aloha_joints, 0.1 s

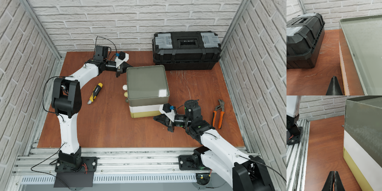R joints 22 51 15 7 -52 -20, 182 -96 143, 23 93 -30, 96 -26 -7, 0. L joints -14 126 99 -15 67 46, 469 25 177, 5 -96 -27, -100 -3 -9, 0. Camera -141 -39 908, 51 1 -86, -1 -100 -2
[-0.248, 2.206, 1.724, -0.263, 1.164, 0.794, 0.00, 0.377, 0.896, 0.268, 0.121, -0.902, -0.346, 0.00]

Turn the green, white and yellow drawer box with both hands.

[-0.253, 2.246, 1.707, -0.253, 1.110, 0.726, 0.00, 0.372, 0.939, 0.267, 0.256, -0.670, -0.268, 0.00]
